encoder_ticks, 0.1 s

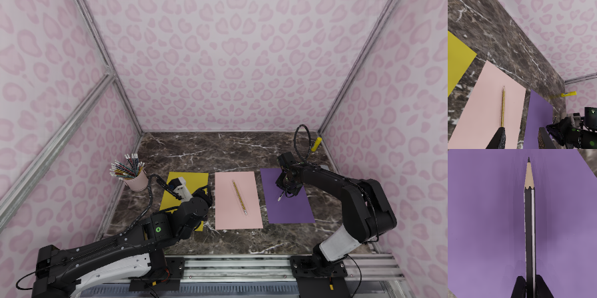R joints 16 94 56 -40 12 53, 317 -247 47, 25 -13 -96, -61 -79 -5, 6. L joints -65 45 37 -23 -43 -80, 212 123 227, 88 -27 -40, 16 -62 77, 29. Camera -114 64 847, 65 -2 -76, -1 -100 1
2230,3119,2687,1596,2187,2656,6,1306,2564,2466,1788,1553,1139,29

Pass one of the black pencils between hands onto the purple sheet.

2238,3149,2652,1651,2224,2639,0,1305,2564,2466,1788,1553,1139,30
